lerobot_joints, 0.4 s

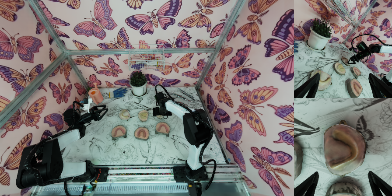R joints 23 112 81 -45 6 20, 392 -161 53, 25 1 -97, 3 -100 0, 95. L joints 15 83 31 48 70 -30, 347 235 217, 58 -81 -1, -66 -48 57, 95. Camera -49 -48 798, 64 0 -77, -1 -100 -1
{"right_j1.pos": 22.5, "right_j2.pos": 112.1, "right_j3.pos": 80.9, "right_j4.pos": -44.8, "right_j5.pos": 5.7, "right_j6.pos": 20.1, "right_grip.pos": 100, "left_j1.pos": 15.4, "left_j2.pos": 82.6, "left_j3.pos": 30.5, "left_j4.pos": 47.7, "left_j5.pos": 69.7, "left_j6.pos": -30.2, "left_grip.pos": 100}

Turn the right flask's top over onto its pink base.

{"right_j1.pos": 22.1, "right_j2.pos": 115.1, "right_j3.pos": 79.0, "right_j4.pos": -40.1, "right_j5.pos": 5.8, "right_j6.pos": 19.7, "right_grip.pos": 100, "left_j1.pos": 15.4, "left_j2.pos": 82.6, "left_j3.pos": 30.5, "left_j4.pos": 47.7, "left_j5.pos": 69.7, "left_j6.pos": -30.2, "left_grip.pos": 100}
